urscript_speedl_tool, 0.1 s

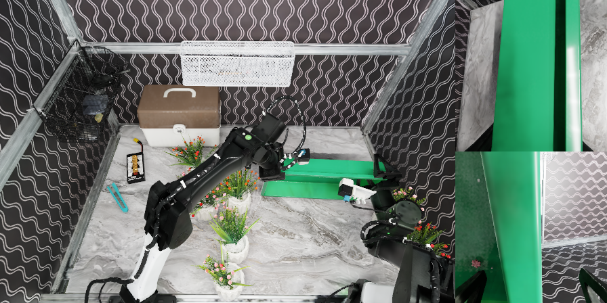R 433 646 475, -8 -19 98, 1 -98 -19, 98. L 171 677 488, 55 80 25, -2 31 -95, 62. Camera 894, 1 77 63, 100 -1 0

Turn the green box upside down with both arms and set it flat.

speedl(in_tool([-0.003, -0.006, -0.004, 0.05, -0.01, 0.02]), a=5) # right
rq_move(0) # right
speedl(in_tool([0.012, 0.006, 0.006, 0.00, 0.00, 0.00]), a=5) # left
rq_move(196) # left
